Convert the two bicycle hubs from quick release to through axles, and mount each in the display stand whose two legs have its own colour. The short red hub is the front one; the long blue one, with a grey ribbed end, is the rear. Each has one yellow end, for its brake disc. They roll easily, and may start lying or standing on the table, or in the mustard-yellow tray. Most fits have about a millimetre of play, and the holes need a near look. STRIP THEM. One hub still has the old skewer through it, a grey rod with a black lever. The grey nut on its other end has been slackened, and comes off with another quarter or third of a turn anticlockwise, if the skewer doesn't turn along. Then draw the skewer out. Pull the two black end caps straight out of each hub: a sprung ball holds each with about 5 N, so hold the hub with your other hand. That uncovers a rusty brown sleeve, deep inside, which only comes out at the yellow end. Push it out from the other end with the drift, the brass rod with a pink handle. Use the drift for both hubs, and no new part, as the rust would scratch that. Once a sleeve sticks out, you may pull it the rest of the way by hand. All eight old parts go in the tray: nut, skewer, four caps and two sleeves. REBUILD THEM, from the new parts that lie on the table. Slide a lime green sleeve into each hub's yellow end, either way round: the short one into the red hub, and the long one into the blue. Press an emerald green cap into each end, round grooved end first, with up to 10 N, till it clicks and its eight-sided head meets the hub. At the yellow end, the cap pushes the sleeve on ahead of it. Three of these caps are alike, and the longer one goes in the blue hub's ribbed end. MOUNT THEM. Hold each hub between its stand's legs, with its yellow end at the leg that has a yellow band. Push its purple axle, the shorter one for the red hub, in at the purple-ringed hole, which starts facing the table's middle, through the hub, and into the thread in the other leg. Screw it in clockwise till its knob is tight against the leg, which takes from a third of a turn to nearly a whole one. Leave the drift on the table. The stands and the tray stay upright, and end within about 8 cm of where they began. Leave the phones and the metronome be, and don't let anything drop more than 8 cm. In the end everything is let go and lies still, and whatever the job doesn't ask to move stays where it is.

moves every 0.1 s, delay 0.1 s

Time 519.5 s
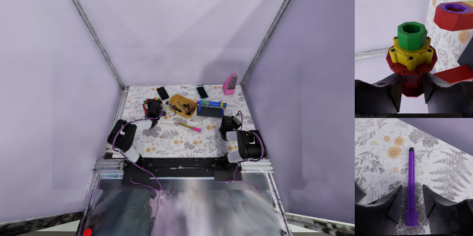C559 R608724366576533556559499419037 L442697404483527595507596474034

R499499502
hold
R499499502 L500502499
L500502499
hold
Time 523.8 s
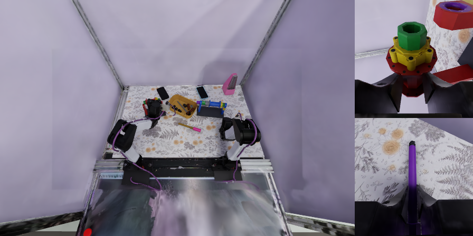C559 R611734369576534556559500419015 L441697404483527595506596474034

R500500500500500500486
R500500500500500500486
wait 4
R500491500
R499482500
R494463502501496499490
R488446505502493499490
R478435509501487498490
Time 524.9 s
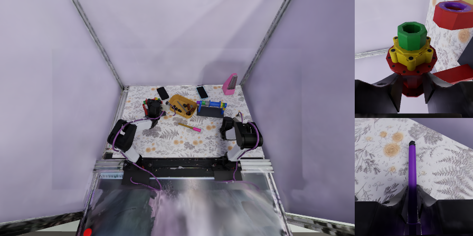C559 R610728368576533556560500420015 L441697404483527595506596474034

R471434512499482498490
R463437515497477497490
R460442514496475496490
R458449514495473495490
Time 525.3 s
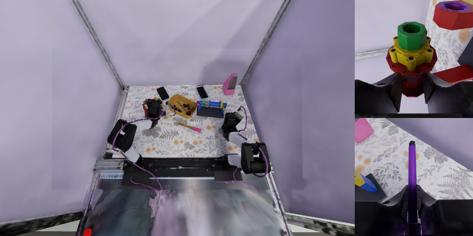C559 R603707372566528570572504430015 L441697404483527595506596474034

R457451515496472495490
R457453516497471495490
R455453516499471495490
R454454516501470495490
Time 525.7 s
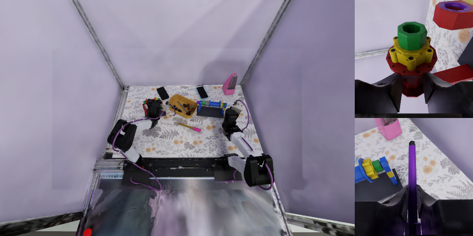C559 R592695375548528583587499450015 L441697404483527595506596474034

R453455516502470495490
R454457517503470496490
R453456517504469496490
R452458517505469497490
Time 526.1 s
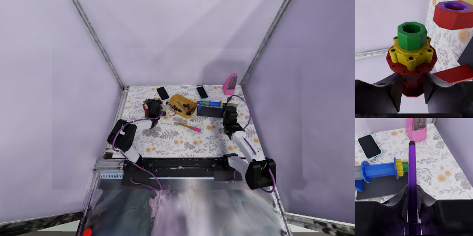C559 R581686380526528593597494475015 L441697404483527595506596474034

R450460517505469497490
R449464517505468497490
R449467517505468497490
R450469516506468497490
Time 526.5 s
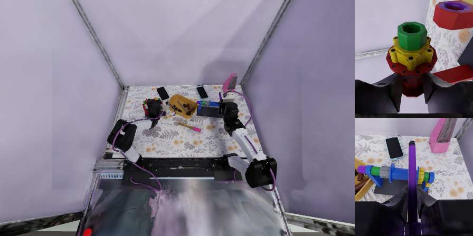C559 R570680384501526596600492501015 L441697404483527595506596474034

R451469516507468497490
R451470516507468497490
R451469517508468498490
R450469516509468498490
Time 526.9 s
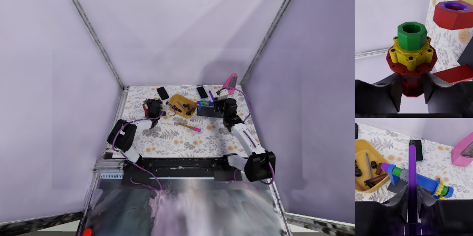C559 R558679388476529593595489529015 L441697404483527595506596474034

R450469516510468498490
R450471515511468499490
R450473515512467499490
R449476514512467499490
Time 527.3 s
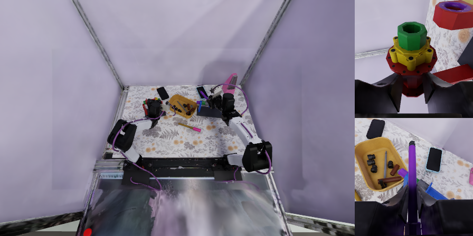C559 R547679393452530583584487553015 L441697404483527595506596474034

R449477514512467499490
R449479514511467499490
R449481513511466500490
R449486511511466500490
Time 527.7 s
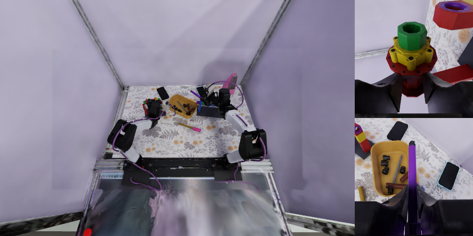C559 R535682399432529567566485573015 L441697404483527595506596474034

R450491509510466500490
R450496508510467499490
R451498508509467499490
R452503506508467499490
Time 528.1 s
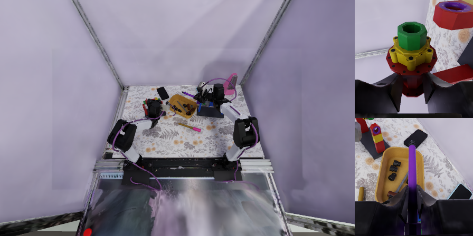C559 R524685404417528548544481588015 L441697404483527595506596474034

R454509505506467499490
R465504499505474500490
R466507497504475500490
R466509496503474500490
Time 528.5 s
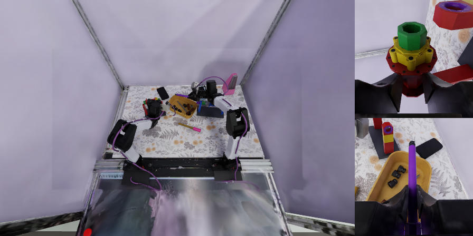C559 R513692409408529527520477595015 L441697404483527595506596474034

R468504498504477501490
R466512497502476501490
R468518492500477500490
R469513495501478501490
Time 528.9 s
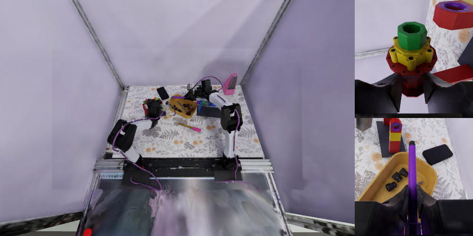C559 R506698412405531511503473596015 L441697404483527595506596474034

R471512492500480501490
R475509487498483501490
R477503486498485502490
R478496484498489503490
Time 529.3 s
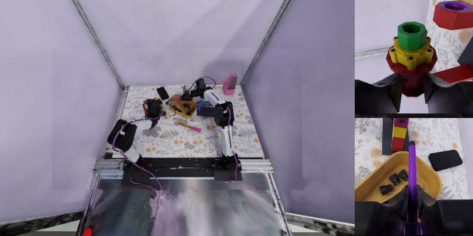C559 R499706415406533498488471595015 L441697404483527595506596474034

R479491483498491504490
R480487484497493504490
R481486486498494504490
R481486487498495505490
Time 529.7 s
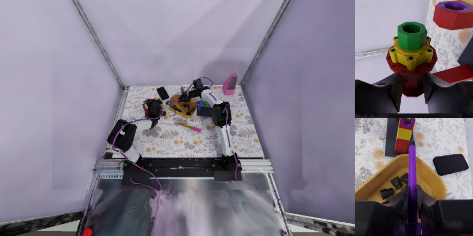C559 R496708413406534494483471594015 L441697404483527595506596474034

R481486489498495505490
R481487489498496504490
R484488489497496504490
R486489490497496504490
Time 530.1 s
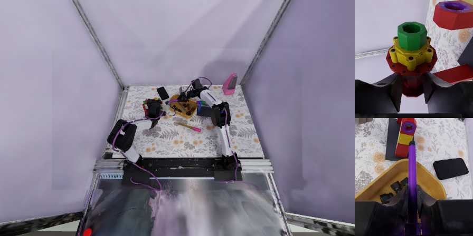C559 R493707413406533493482470594015 L441697404483527595506596474034

R489489491497497503490
R491490491497497503490
R491490491497497503490
R491490491497497503490
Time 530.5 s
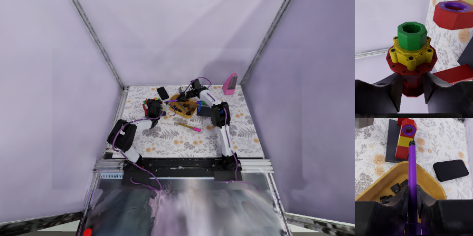C559 R492707412406533493482471594015 L441697404483527595506596474034

R492491491497497503490
R494491493498497503490
R497492496499498502490
R499493499
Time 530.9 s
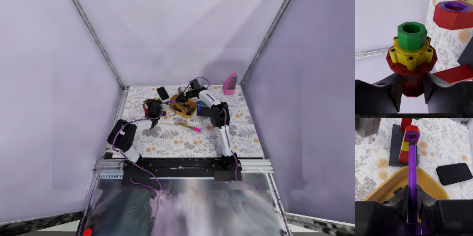C559 R490706410406531489481473594015 L441697404483527595506596474034

R501494501
R501495501
R501497501
hold
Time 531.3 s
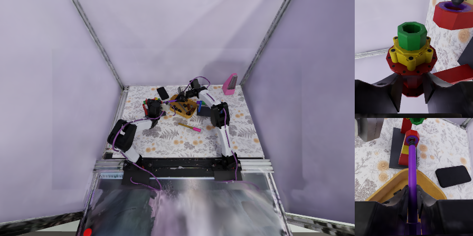C559 R489705410405530489480473594015 L441697404483527595506596474034

hold
hold
hold
hold
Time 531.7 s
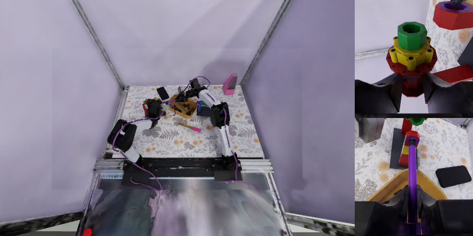C559 R489704410405530489480473594015 L441697404483527595506596474034

hold
L500503500
L500505500
L500508500
L500511501
L500512501
L500515500
L499516499
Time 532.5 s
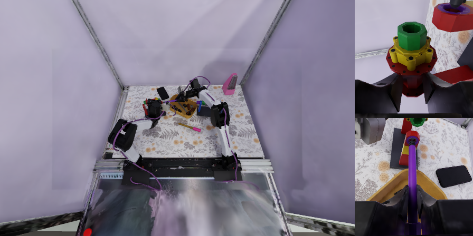C559 R489704410405530489480473594015 L442698404483527595506596474034

L499515499
L499514500
L499514500
L499513500
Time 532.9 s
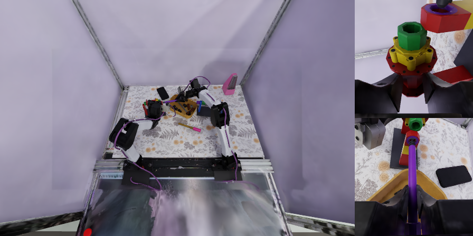C559 R489704410405530489480473594015 L441701404483527595506596473034

L499514500
L499515500
L499515500
L499515499
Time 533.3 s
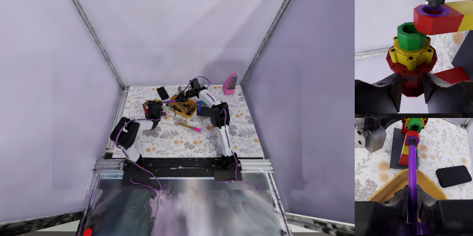C559 R489704410405530489480473594015 L441703404482527595506596474034

L499515499
L499512499
L499510500
L500507499
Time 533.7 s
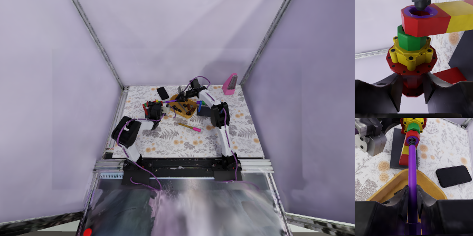C559 R489704410405530489480473594015 L441705404482527595506596474034

L499506499
L499506499
L499506499
L499506499
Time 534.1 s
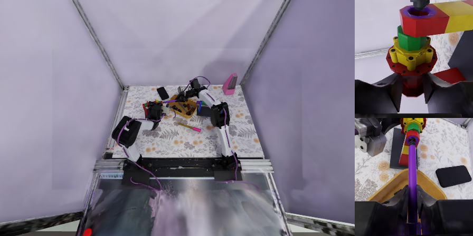C559 R490704410405530489480473594015 L441706404483527595506596474034

L499504500
L500502500
hold
hold
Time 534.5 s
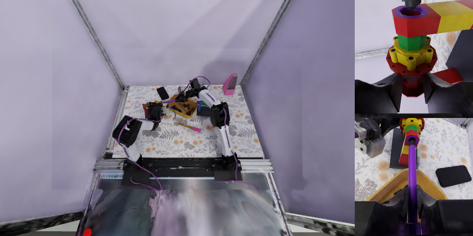C559 R490704410405531489480473594015 L441707404483527595506596474034

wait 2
R497500500
R494500499500500501490
R495500499
R496501499
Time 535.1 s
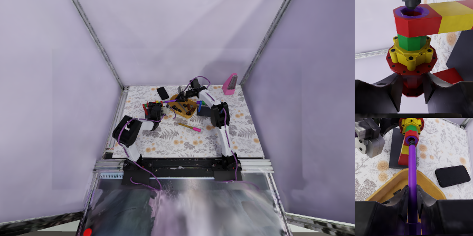C559 R489704411405530490481472594015 L442707404483527595506596474034

R497503497
R498504496497500500490
R498504496497500500490
R498504496497500500490
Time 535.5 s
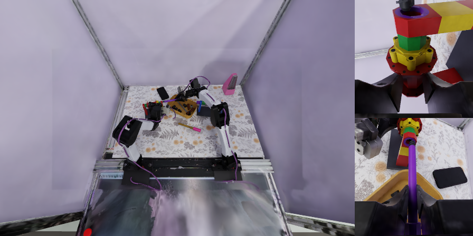C559 R489703411405530490481470594015 L442707404483527595506596474034

R498504496
R498504496
R499503496
R500502497
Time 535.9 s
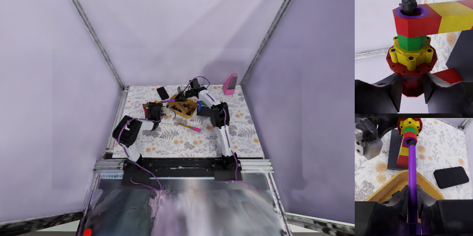C559 R488704411405529490481472594015 L442707404483527595506596474034

R501500498
R502499500
R502498500
R502498500
R502498499
R502499499
R501499499
R501498499
R500498498
R500498499
